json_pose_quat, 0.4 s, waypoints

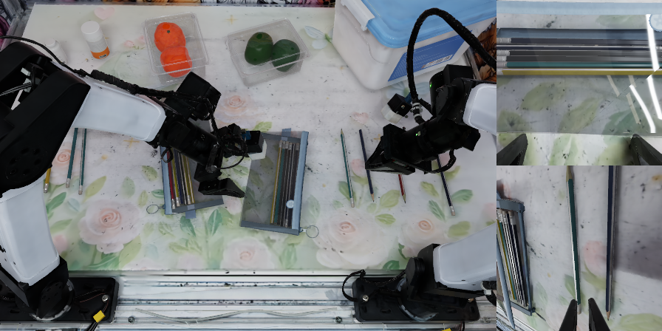R 243 -262 55, 11 47 -88, -6 -88 -47, 11. L 245 -8 14, -11 -68 -72, -99 16 0, 90. Camera -119 -8 704, 48 -2 -88, 0 -100 2
{"right": {"position": [0.243, -0.262, 0.055], "rotation": [0.242, -0.968, 0.040, -0.045], "gripper": 0.011}, "left": {"position": [0.245, -0.008, 0.014], "rotation": [0.285, 0.602, -0.705, 0.242], "gripper": 0.090}}

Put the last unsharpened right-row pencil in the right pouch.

{"right": {"position": [0.255, -0.423, 0.040], "rotation": [-0.004, -1.000, 0.013, 0.000], "gripper": 0.010}, "left": {"position": [0.245, -0.009, 0.014]}}
